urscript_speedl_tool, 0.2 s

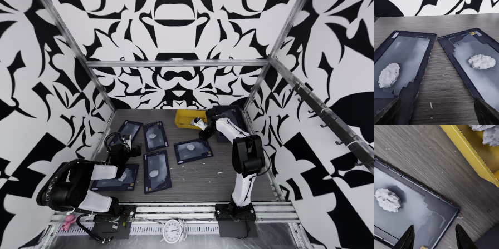R 114 724 472, -26 94 20, 70 4 71, 53. L -354 749 419, 2 47 88, 100 2 -3, 94. Camera 801, 0 78 62, 100 -1 0

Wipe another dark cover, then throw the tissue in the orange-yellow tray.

speedl(in_tool([0.013, -0.091, 0.047, 0.14, 0.00, -0.40]), a=5) # right
rq_move(98) # right
speedl(in_tool([0.000, 0.000, 0.000, 0.00, 0.00, 0.00]), a=5) # left
rq_move(0) # left
